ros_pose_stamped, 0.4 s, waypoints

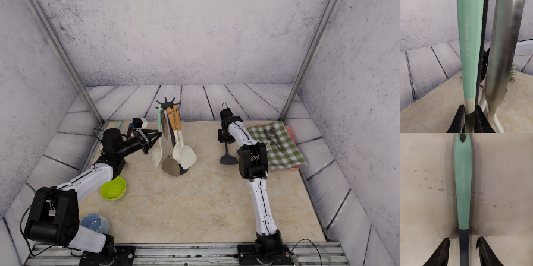R 575 -209 23, 36 -3 -93, 0 -100 3, 30. L 403 120 275, 59 -81 -5, -81 -59 3, 10. Camera -148 -54 891, 67 0 -74, -1 -100 0
right_pose: {position: {x: 0.5753, y: -0.2087, z: 0.0231}, orientation: {x: 0.983, y: 0.000, z: 0.186, w: 0.014}}
right_gripper: {position: 0.0303}
left_pose: {position: {x: 0.4033, y: 0.1201, z: 0.2752}, orientation: {x: 0.651, y: -0.319, z: 0.610, w: 0.320}}
left_gripper: {position: 0.0104}

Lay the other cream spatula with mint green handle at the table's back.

right_gripper: {position: 0.0306}
left_pose: {position: {x: 0.3997, y: 0.1350, z: 0.2856}, orientation: {x: 0.622, y: -0.416, z: 0.533, w: 0.394}}
left_gripper: {position: 0.0000}
